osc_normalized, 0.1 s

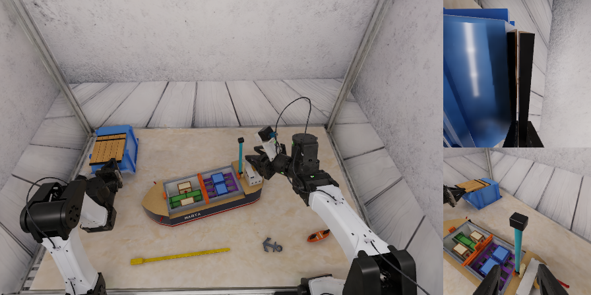R 368 -155 261, 66 67 -35, 72 -69 2, 43. L 454 350 124, 99 10 -1, 1 -1 100, 6. Camera -136 -49 865, 66 -1 -75, -2 -100 -1

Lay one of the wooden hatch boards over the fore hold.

[0.000, 0.000, 0.000, 0.000, 0.000, 0.000, 0.08, -0.012, -0.002, 0.035, -0.004, 0.049, -0.002, 1.00]
